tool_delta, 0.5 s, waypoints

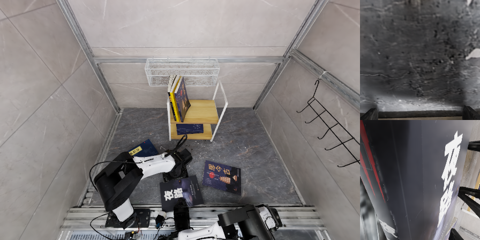R 7 773 106, -3 57 82, -8 -82 57, 45. L -24 783 238, 1 100 1, 98 -1 19, 85. Camera 801, 0 76 65, 100 0 0

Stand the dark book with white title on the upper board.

R503523485480499499485 L499498500501499501501
